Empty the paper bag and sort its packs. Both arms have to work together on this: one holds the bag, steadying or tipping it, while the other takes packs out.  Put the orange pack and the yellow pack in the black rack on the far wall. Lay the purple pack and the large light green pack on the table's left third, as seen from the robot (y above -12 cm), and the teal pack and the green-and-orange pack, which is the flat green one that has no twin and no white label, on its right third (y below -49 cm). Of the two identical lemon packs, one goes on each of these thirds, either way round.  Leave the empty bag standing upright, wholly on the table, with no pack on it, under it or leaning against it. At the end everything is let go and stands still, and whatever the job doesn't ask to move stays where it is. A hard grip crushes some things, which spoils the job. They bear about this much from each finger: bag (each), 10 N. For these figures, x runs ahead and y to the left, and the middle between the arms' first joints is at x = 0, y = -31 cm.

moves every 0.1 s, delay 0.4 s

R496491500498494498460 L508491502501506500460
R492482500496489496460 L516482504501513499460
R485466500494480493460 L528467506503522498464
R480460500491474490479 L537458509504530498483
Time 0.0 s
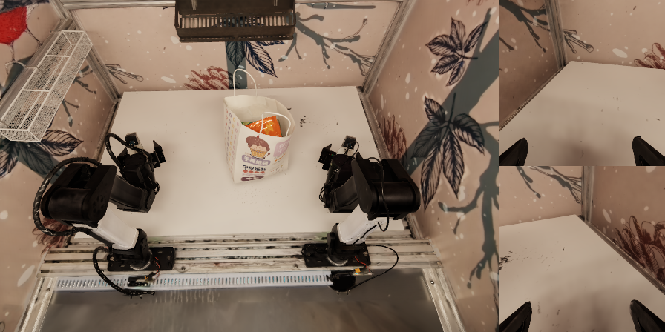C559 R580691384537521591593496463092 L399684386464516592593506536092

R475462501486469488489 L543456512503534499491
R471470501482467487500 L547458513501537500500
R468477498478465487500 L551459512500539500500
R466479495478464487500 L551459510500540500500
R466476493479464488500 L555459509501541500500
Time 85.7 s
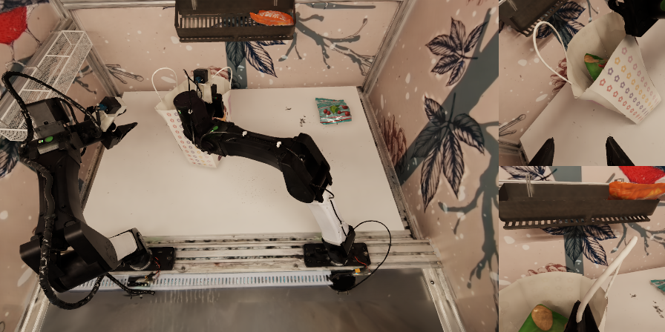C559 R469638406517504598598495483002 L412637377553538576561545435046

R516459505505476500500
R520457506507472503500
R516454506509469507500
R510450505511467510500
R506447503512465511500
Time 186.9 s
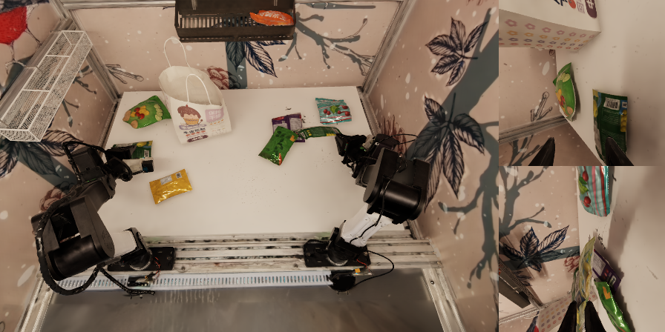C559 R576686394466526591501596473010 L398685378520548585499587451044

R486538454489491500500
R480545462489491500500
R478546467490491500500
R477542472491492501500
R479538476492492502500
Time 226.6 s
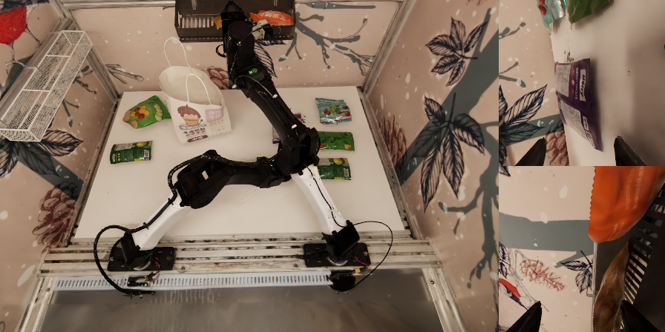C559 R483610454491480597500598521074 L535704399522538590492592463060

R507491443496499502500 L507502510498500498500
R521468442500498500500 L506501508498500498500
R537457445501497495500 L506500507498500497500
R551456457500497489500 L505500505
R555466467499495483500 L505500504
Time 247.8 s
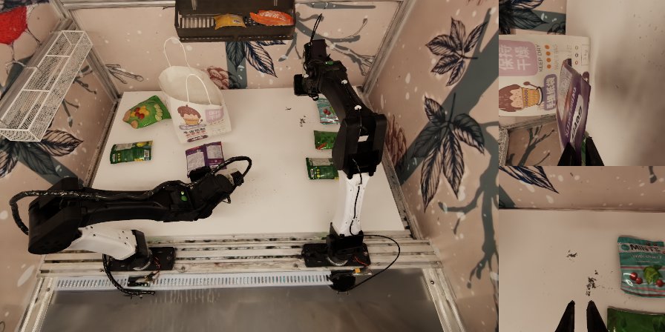C559 R545667436494577564600500509013 L461680358492541591514591460010

L429524485500466510500
L439527487500467510500
L452527489501473510500
L462525490501479508500
L472518490501487507500
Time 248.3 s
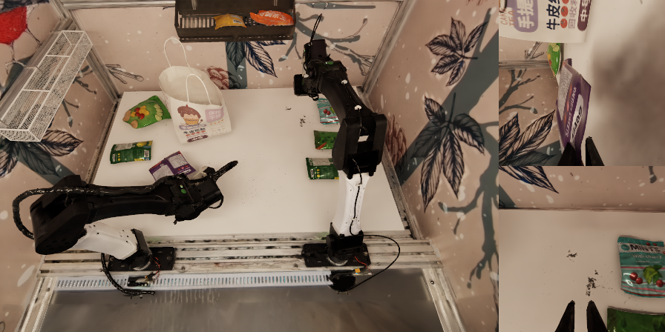C559 R545667436494577564600500509013 L432690355452545575532589467010

L479513490499493507500
L483508491498497507500
L483505490496498508500
L482502489495499510500
L482501487494499511500
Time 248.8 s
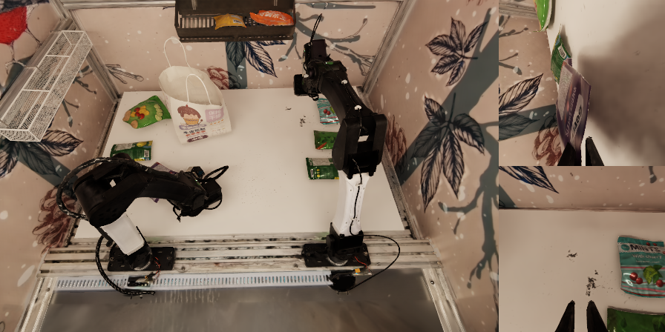C559 R545667436494577564600500509013 L423701356433542561538590479010

L482499487494500511500
L481498487493500511500
L482497487493500511500
L482497487493500511500
L482497487493500511500
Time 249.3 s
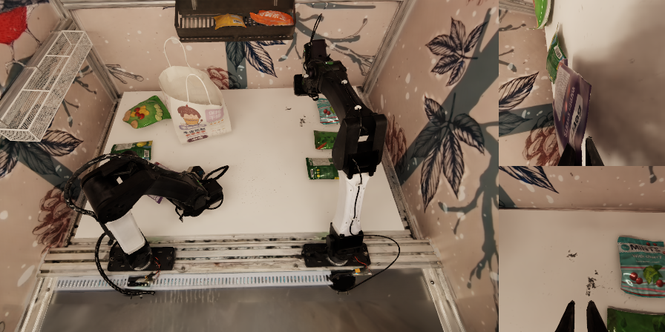C559 R545667436494577564600500509013 L424703357433542561541590483010

L484496489494500510500
L489496493495500508500
L493495496497500506500
L496496498499501504500
L498497500500501503500
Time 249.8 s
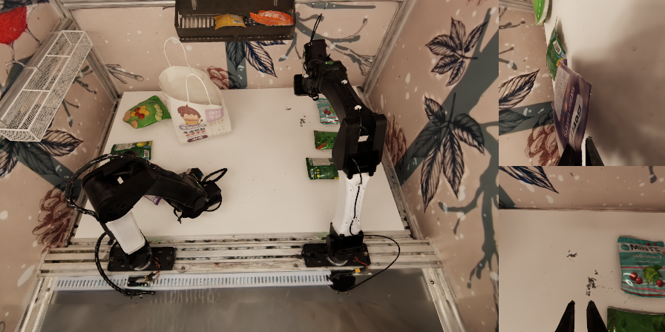C559 R545667436494577564600500509013 L421704355431542559538590481010

hold
hold
hold
hold
hold
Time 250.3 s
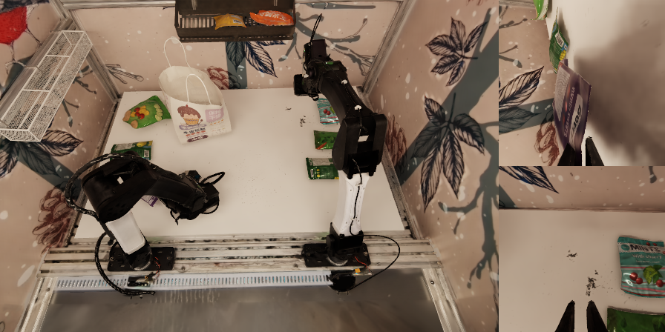C559 R545667436494577564600500509013 L419703353429539558533592478010

L501501500500500500540
L501501500500500500540
L501502499499500499532
L501501500500499498511
L501501500500499498506
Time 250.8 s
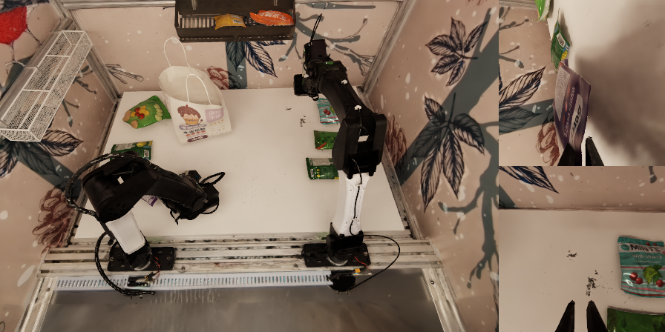C559 R545667436494577564600500509013 L419703353429538559532592478019

hold
hold
hold
hold
hold
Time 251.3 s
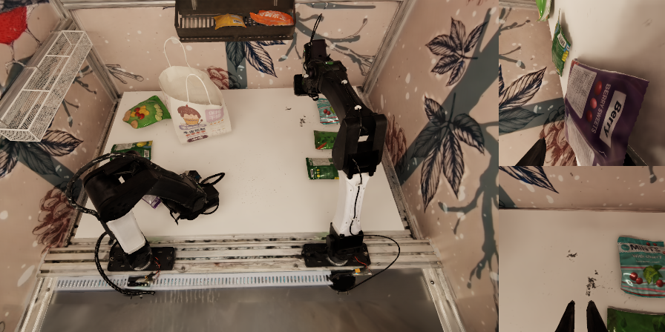C559 R545667436494577564600500509013 L419703353428538559531593478060

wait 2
L507500495
L513500490
L522495482499500499500
L526491475497501500500
L517467479493501497500
L507447484490501495500
L498439489489501494500
L497442491487503497500
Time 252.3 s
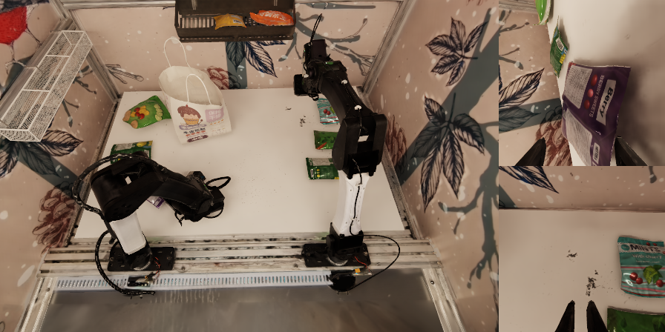C559 R545667436494577564600500509013 L425702351431540560534592479060

L494460492486504503500
L494473492486504505500
L494486493489503506500
L495493495492502505500
L496498496494502504500
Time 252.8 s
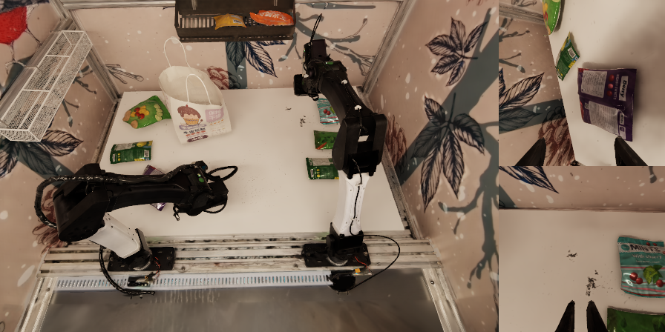C559 R545667436494577564600500509013 L432682348440552561548584475060

L498500497496501503500
L499500498497501502500
L499500499497501502500
hold
hold
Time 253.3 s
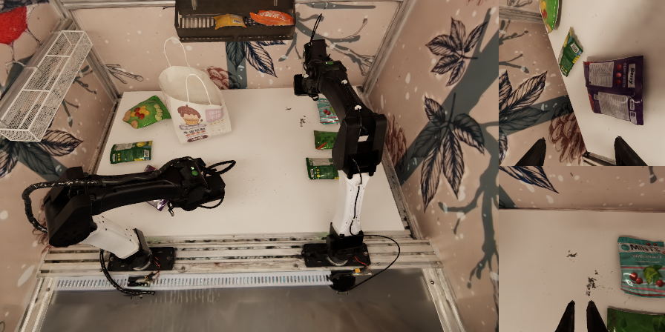C559 R545667436494577564600500509013 L430677347440555558544583467060

hold
hold
hold
hold
R500500500500500500540
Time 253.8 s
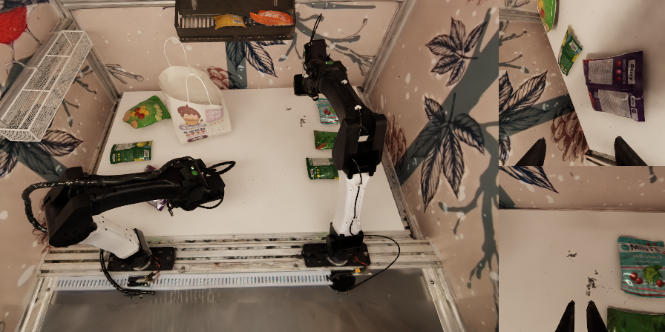C559 R545667436494577564600500509013 L430677346439556557543583464060

R500500500500500500540
R500500500500500500529
R500500500500500500509
hold
hold
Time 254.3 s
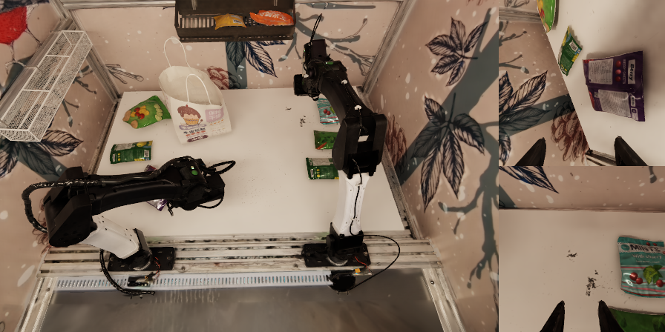C559 R545667436494577564600500509042 L430677347439556557542583464060

hold
hold
hold
hold
hold
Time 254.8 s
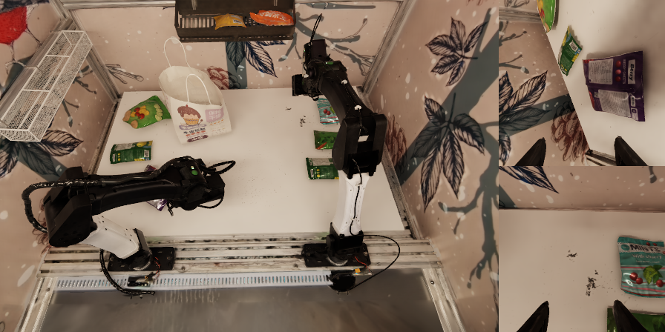C559 R545667436494577564600500509060 L430677347439556557542583464060

hold
hold
hold
hold
hold
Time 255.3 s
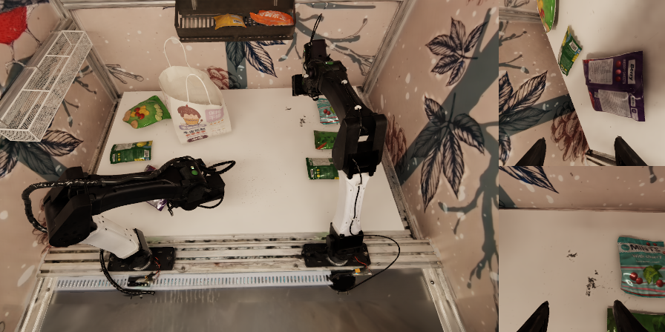C559 R545667436494577564600500509060 L430677347439556557542583464060

hold
hold
hold
hold
hold
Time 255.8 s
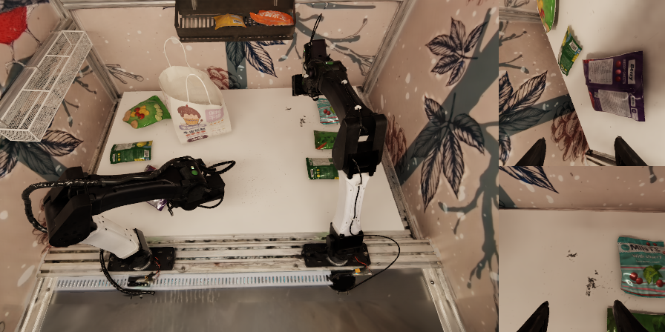C559 R545667436494577564600500509060 L430677347439556557542583464060

done
